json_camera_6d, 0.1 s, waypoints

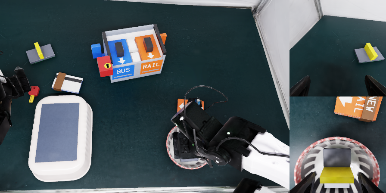R 127 133 669, -10 18 98, 99 -5 11, 71. L -416 -66 695, -37 -59 72, 93 -26 26, 89. Camera 714, 9 -43 -90
{"right": {"position": [0.127, 0.133, 0.669], "rotation": [-0.069, -0.982, 0.177, 0.993, -0.050, 0.111], "gripper": 0.071}, "left": {"position": [-0.416, -0.066, 0.695], "rotation": [-0.030, -0.761, -0.648, 0.930, -0.259, 0.261], "gripper": 0.089}}

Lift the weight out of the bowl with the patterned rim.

{"right": {"position": [0.126, 0.139, 0.680], "rotation": [-0.078, -0.977, 0.198, 0.990, -0.053, 0.128], "gripper": 0.070}, "left": {"position": [-0.416, -0.066, 0.695], "rotation": [-0.030, -0.761, -0.648, 0.930, -0.259, 0.261], "gripper": 0.089}}
